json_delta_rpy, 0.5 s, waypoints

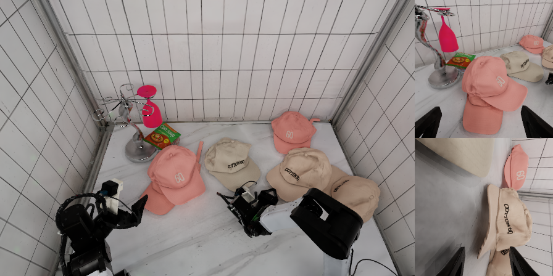R 326 -183 40, 76 -54 -36, 30 -20 93, 52. L 249 292 226, 88 -39 -25, -40 -91 1, 91. Camera -96 61 903, 64 0 -77, -1 -100 0

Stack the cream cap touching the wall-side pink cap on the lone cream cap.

{"right": {"position": {"x": 41.0, "y": -29.9, "z": -9.1}, "rotation": {"roll": 0.0, "pitch": 0.3, "yaw": -0.8}, "grip": 0.55}, "left": {"position": {"x": 0.0, "y": 0.0, "z": -0.2}, "grip": 0.98}}
